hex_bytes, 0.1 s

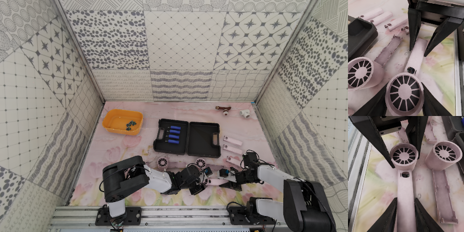R 255 859 268, -70 71 4, 6 0 100, 32. L 155 853 270, 71 66 25, 33 0 -94, 58. Camera 886, 1 77 64, 100 -1 0

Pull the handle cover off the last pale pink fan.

81F7F97D8800800800D2C7FF8067FD7FB7F88048D5
